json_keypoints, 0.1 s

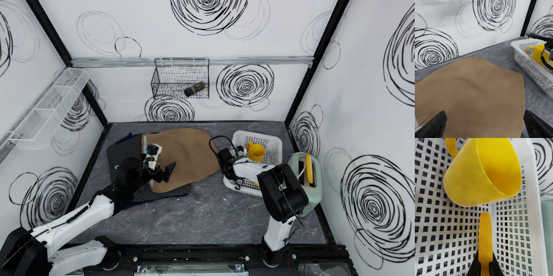R 350 -283 81, 43 -66 -62, -18 -73 66, 5. L 326 112 211, 80 -50 -33, -53 -85 0, 89. Camera -124 -61 881, 65 -1 -76, -2 -100 0
{"right": {"points": [299.0, -203.8, 155.3, 352.3, -273.6, 72.5, 347.8, -292.2, 89.2]}, "left": {"points": [229.9, 172.3, 249.8, 297.1, 65.7, 210.7, 355.1, 158.4, 210.6]}}

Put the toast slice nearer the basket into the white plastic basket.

{"right": {"points": [295.5, -205.3, 152.5, 346.9, -279.4, 72.8, 343.4, -293.7, 86.4]}, "left": {"points": [230.0, 172.5, 249.8, 297.0, 65.8, 210.6, 355.2, 158.8, 210.5]}}
